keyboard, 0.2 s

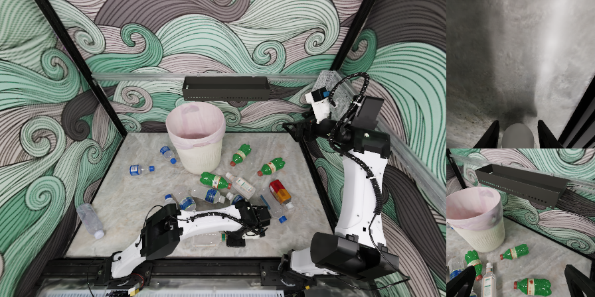R 246 383 451, -53 35 77, 82 0 57, 94. L 36 780 179, -14 99 -2, 3 -2 -100, 45. Camera 801, 0 76 65, 100 0 0

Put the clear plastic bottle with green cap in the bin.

L> d1 r1 x27
